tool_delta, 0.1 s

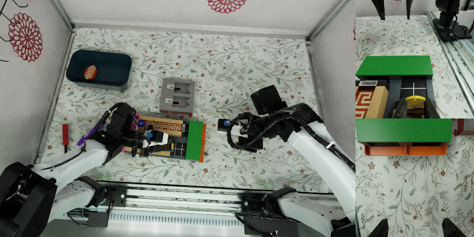R 209 668 174, -33 94 4, 12 0 99, 67. L -20 694 147, 92 37 -11, -12 2 -99, 21. Camera 800, 2 94 34, 100 -2 0

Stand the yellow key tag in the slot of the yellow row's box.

R500500500500500500499 L498499500500499500486
